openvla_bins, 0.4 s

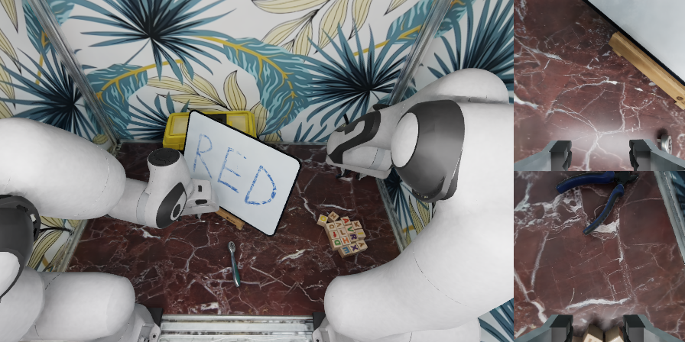R 327 12 927, -5 62 78, 95 28 -16, 36. L -212 140 828, -1 62 79, 99 -10 9, 44. Camera 882, 2 -62 -79

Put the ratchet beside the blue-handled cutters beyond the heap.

79 167 60 129 81 72 122 60 85 100 128 136 138 142
